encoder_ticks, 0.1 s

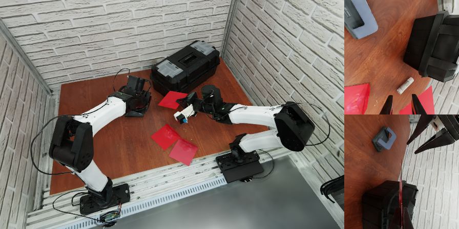R joints 30 60 24 17 -10 -95, 288 -107 182, 71 61 -34, 24 24 94, 2. L joints -39 91 66 -22 -1 -89, 343 32 169, 53 -42 -73, 56 -48 68, 22. Camera -274 96 877, 57 -17 -80, -29 -96 0
2390,2735,2317,2243,1934,962,2,1609,3086,2799,1797,2041,1041,22

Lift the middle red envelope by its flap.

2262,2688,2261,2163,1832,905,0,1524,3195,2911,1624,2057,1090,31
